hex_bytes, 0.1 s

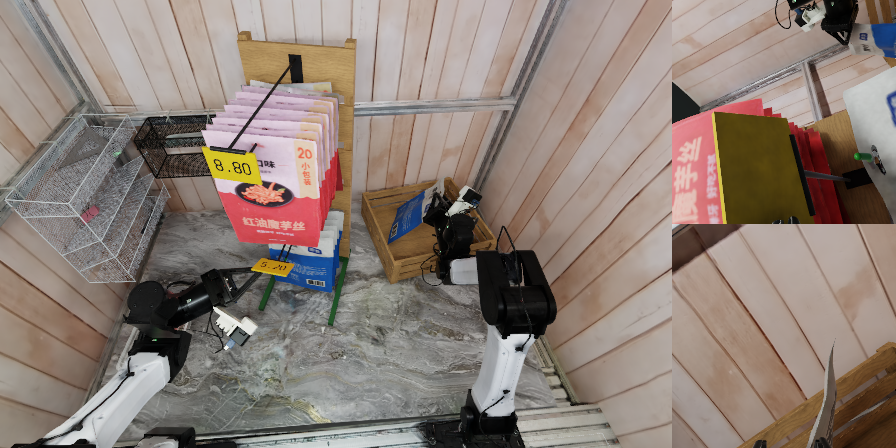R 289 655 670, 4 -5 100, 86 51 -1, 22. L -170 557 360, 88 -9 47, -13 90 43, 2. Camera 858, -1 75 66, 100 1 0

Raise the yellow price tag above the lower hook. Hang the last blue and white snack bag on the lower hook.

7DF79D80F7C181D7ACC60800800800800800800FA9
